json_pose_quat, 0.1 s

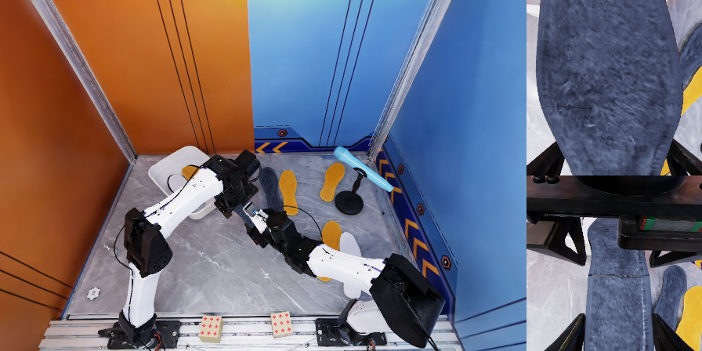R 300 -25 160, 73 54 -41, 66 -71 25, 59. L 357 30 167, 26 -3 -97, 66 -73 20, 90. Camera -129 -56 878, 65 0 -76, -1 -100 -1
{"right": {"position": [0.300, -0.025, 0.160], "rotation": [0.098, -0.754, -0.370, -0.535], "gripper": 0.059}, "left": {"position": [0.357, 0.030, 0.167], "rotation": [0.061, 0.922, 0.365, 0.115], "gripper": 0.090}}

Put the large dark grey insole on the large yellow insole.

{"right": {"rotation": [0.097, -0.754, -0.369, -0.534], "gripper": 0.042}, "left": {"position": [0.356, 0.031, 0.172], "rotation": [0.066, 0.921, 0.366, 0.117], "gripper": 0.092}}
